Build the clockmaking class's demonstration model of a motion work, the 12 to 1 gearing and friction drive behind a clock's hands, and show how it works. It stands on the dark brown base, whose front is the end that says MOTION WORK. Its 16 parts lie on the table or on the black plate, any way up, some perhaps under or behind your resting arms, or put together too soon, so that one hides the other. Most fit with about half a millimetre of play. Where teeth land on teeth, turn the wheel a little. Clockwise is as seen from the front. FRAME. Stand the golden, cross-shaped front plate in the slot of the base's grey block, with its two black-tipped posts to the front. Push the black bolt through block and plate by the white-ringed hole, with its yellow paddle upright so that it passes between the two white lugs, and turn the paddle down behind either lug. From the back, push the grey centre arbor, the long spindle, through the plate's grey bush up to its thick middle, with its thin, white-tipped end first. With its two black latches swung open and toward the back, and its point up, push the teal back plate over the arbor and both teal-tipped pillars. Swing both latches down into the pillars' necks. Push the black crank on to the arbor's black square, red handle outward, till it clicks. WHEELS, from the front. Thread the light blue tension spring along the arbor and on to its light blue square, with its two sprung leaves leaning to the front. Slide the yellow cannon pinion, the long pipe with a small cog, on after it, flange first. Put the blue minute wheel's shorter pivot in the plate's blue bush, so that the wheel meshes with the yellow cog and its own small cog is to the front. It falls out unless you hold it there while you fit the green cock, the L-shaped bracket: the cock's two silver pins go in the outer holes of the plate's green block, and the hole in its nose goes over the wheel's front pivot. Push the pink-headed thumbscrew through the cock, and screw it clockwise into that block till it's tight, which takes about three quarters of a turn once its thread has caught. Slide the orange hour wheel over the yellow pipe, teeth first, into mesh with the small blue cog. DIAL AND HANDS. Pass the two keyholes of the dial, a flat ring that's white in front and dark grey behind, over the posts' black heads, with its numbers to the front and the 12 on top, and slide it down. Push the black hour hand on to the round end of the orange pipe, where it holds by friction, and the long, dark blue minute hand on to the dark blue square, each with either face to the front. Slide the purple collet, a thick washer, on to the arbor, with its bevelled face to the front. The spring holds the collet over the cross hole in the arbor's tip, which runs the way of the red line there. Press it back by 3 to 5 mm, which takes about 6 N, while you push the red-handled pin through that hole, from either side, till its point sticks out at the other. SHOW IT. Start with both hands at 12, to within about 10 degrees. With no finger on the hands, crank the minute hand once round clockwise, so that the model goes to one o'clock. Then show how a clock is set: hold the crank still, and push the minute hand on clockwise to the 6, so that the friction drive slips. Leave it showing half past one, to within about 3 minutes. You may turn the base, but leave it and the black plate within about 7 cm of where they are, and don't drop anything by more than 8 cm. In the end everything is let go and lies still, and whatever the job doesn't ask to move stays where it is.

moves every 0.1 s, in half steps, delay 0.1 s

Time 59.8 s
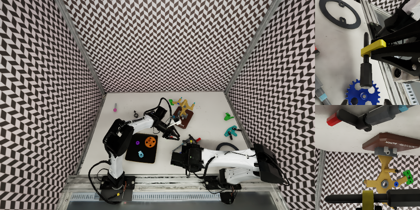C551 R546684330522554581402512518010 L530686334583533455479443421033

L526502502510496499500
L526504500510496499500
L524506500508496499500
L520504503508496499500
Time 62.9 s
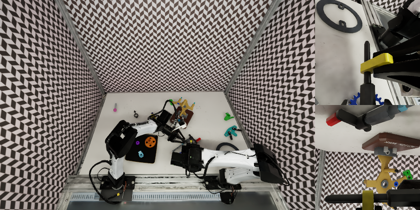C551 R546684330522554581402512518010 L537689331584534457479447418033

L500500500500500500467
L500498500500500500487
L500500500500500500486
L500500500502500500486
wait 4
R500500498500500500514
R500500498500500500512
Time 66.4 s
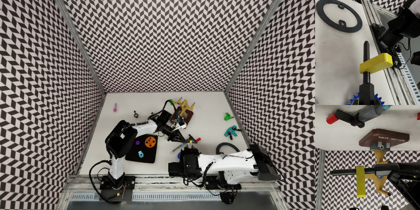C551 R542678321520556580402505521021 L537690332584535458482446418014

R529528510484542535500 L493542565499448520490
R523530512485542539500 L489530577501442516490
R517534513485540543500 L490514587505438512490
R513536513487540545500 L490504591507436508490
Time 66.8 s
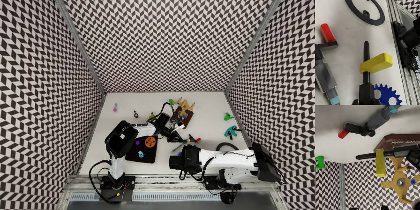C551 R547681324527563573408494539021 L535698336586543472503441419014

R509536515487538547500 L490502591506434504490
R505534516489538549500 L488502591506434502490
R501532518489538549500 L486502591504432498490
R497530518492538551500 L489498593506432496490
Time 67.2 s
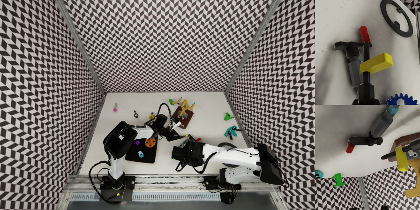C551 R551686329528572564422477559021 L533703345587548496529441425014

R493530521494536551500 L489498593505432492490
R493526521496536552500 L488500591507432489490
R492522523496536552500 L488508585507430487490
R488520527498536554500 L486516579505432488490
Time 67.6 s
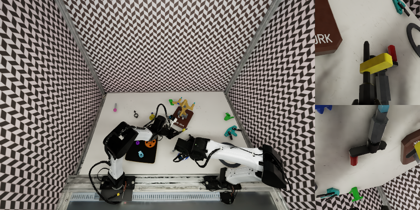C551 R554689332525577558438466571021 L532704353586547518546441434014

R486520529498536554500 L483518575503432486490
R484520531500534556500 L483510575505432482490
R480518531502534556500 L483502577506432477490
R476514536502534558500 L496492584509444479490
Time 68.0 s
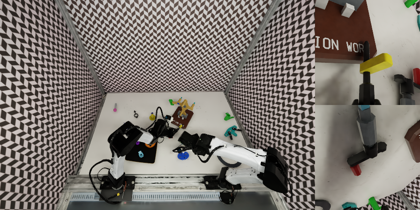C551 R557693337519583553464455582021 L531710361579545542562438451014

R473512538504534558500 L508486592509456481490
R473512542504534560500 L509480578507468485490
R500500500500500500500 L500500500500500500490
R500500500500500500500 L500500500500500500490
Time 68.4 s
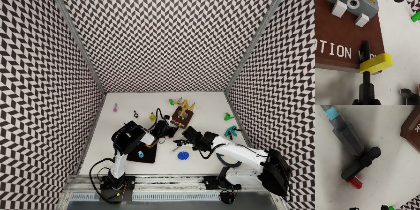C551 R558696342513585551487450586021 L532711363578543545562435455014

R498496496
R495494508 L494498506
R492494507 L494498506
R492494507 L494498506
R486488499502490496500 L496488496504506504490
R479482489503480488500 L497478488508516505490
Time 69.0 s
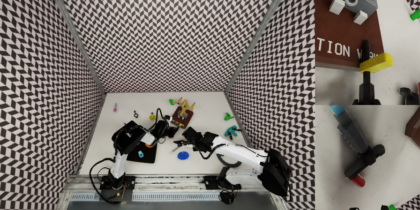C551 R558696340515585551482452586021 L532711362579543544561436454014

R481482491503482490500 L497478488506516506490
R477478490503478488500 L497470488508518503490
R479476493503480486500 L498464494510516503490
R477474492503478486500 L498460496512516501490
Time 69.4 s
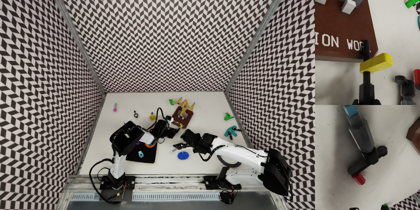C551 R557695337516584552472453584021 L532710359581546536558438448014

R482480495503484490500 L500462502512512499490
R486484495501486490500 L500462506512510499490
R486484495501486490500 L503462508512510499490
R481482493501484490500 L503456508512510497490
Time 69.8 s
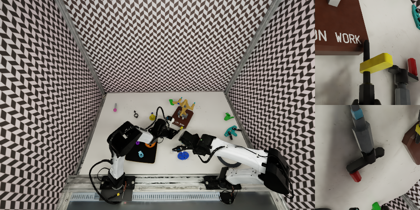C551 R554693336517583554462455581021 L531709356583548528555440442014

R481482493503484490500 L505452508514512497490
R484484495503484490500 L503454508514510497490
R488486499502490494500 L503460512512506497490
R488488503502494496500 L501466516510500495490
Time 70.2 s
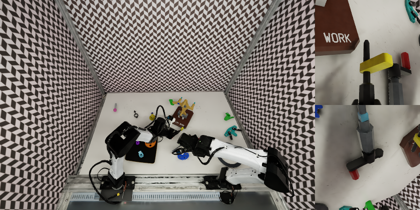C551 R553691334517582555455456578021 L531707354584548524551441438014

R488490503 L501470518510498495490
R488492503 L501468520510496495490
R488492503 L501468520510496495490
R488490503 L502468522510494495490
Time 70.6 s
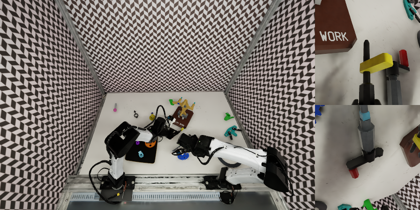C551 R553691334518581555453457577021 L531707354584549522551441437014

R490492503 L502470522510496493490
R494496502 L501478516508496495490
L501488512506496498490
L502492506
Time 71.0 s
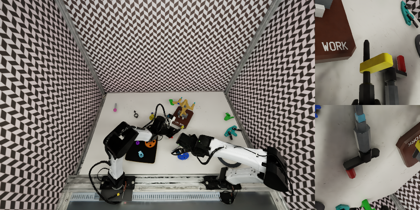C551 R552690335517581556453457577021 L531704356585547525550442436014

L502494506
L502494502
L502496500
hold
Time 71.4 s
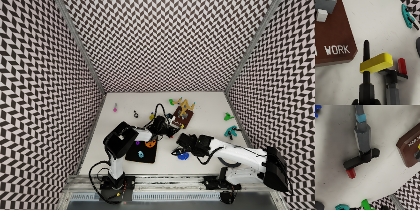C551 R552690335517581556452457577021 L531703357585546527551443435014

hold
L502504496
L502504498
L500504498
L500504498
L500504498
L500504498
hold
L500504498
L502506496496504500490
L502506494
L504506494
L504504494
L504506494
L502506494
L504504494
L502506496
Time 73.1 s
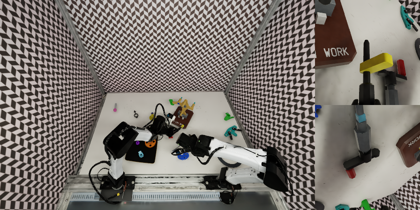C551 R552690335517581556452457577021 L532702357585545526550443435014

L502506496
L500508498
L500508496
L498508498
